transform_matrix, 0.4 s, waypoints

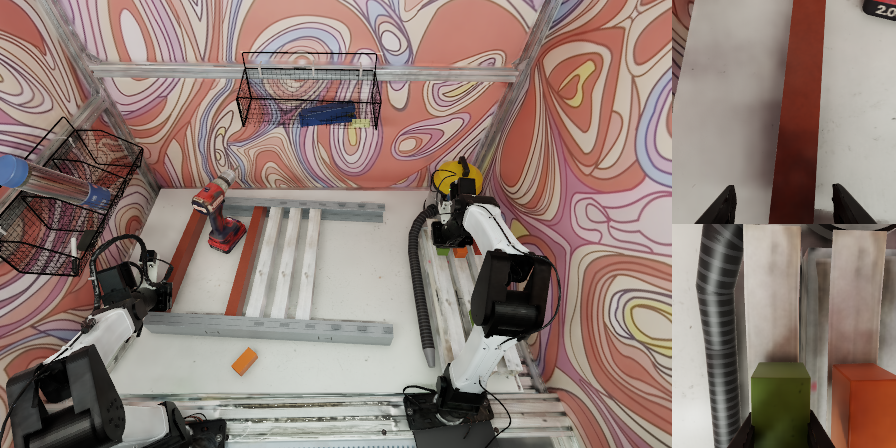R 391 -394 118, 30 -6 -95, -14 -99 2, 29. L 348 398 83, 67 10 -74, -3 -99 -16, 57. Camera -118 -16 872, 63 -8 -77, -12 -99 1
right matrix: 0.945 -0.143 0.295 0.391 -0.130 -0.990 -0.063 -0.394 0.301 0.021 -0.953 0.118; gripper: 0.029
left matrix: 0.742 -0.026 0.669 0.348 -0.129 -0.986 0.105 0.398 0.657 -0.164 -0.735 0.083; gripper: 0.057

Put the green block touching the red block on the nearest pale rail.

right matrix: 0.933 -0.134 0.333 0.399 -0.125 -0.991 -0.048 -0.390 0.337 0.003 -0.942 0.127; gripper: 0.000
left matrix: 0.741 -0.026 0.671 0.348 -0.129 -0.986 0.104 0.398 0.659 -0.164 -0.734 0.083; gripper: 0.058
